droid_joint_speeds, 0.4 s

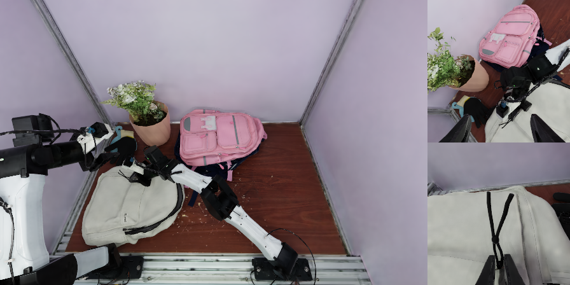R joints 54 160 142 -15 -37 -16, 335 313 77, -8 90 -44, 99 4 -10, 8. L joints 14 69 98 -75 39 64, 275 267 388, 66 -49 -57, -74 -54 -40, 62. Camera -120 -71 876, 64 2 -77, 1 -100 -1

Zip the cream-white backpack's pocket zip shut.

[0.01, -0.07, -0.04, -0.02, 0.01, 0.02, 1.00, -0.01, 0.00, 0.00, 0.00, -0.01, -0.01, 0.28]
